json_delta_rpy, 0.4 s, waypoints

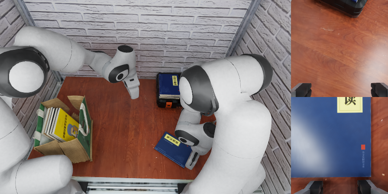R 203 -322 17, 0 0 -100, 84 -54 0, 43. L 502 41 185, 0 0 -100, -90 -43 0, 77. Camera -115 -40 891, 63 -1 -78, 1 -100 3

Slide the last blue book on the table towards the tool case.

{"right": {"position": {"x": 0.2, "y": 0.4, "z": -0.4}, "rotation": {"roll": 0.2, "pitch": -0.2, "yaw": -0.1}, "grip": 0.58}, "left": {"position": {"x": 0.1, "y": 0.0, "z": -0.1}, "grip": 1.00}}
